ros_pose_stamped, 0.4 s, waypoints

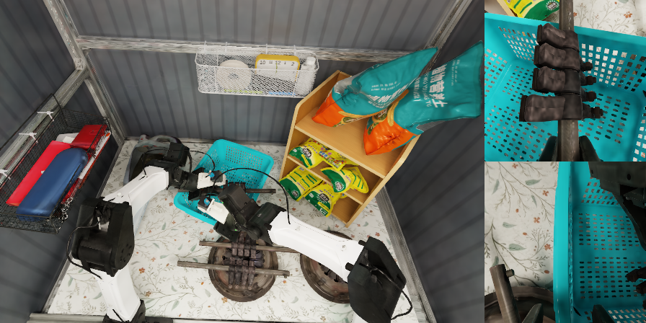R 289 91 141, 32 52 -79, 92 -36 14, 39. L 407 121 130, 17 -73 -66, -98 -4 -21, 16. Camera -47 17 871, 62 2 -78, 6 -100 2
right_pose: {position: {x: 0.2889, y: 0.0915, z: 0.1408}, orientation: {x: -0.769, y: -0.552, z: -0.298, w: 0.122}}
right_gripper: {position: 0.0389}
left_pose: {position: {x: 0.4067, y: 0.1207, z: 0.1301}, orientation: {x: 0.626, y: -0.661, z: 0.358, w: 0.208}}
left_gripper: {position: 0.0156}

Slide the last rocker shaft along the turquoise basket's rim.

right_pose: {position: {x: 0.2886, y: 0.0908, z: 0.1141}, orientation: {x: -0.769, y: -0.553, z: -0.295, w: 0.122}}
right_gripper: {position: 0.0395}
left_pose: {position: {x: 0.4067, y: 0.1207, z: 0.1301}, orientation: {x: 0.625, y: -0.661, z: 0.359, w: 0.208}}
left_gripper: {position: 0.0000}
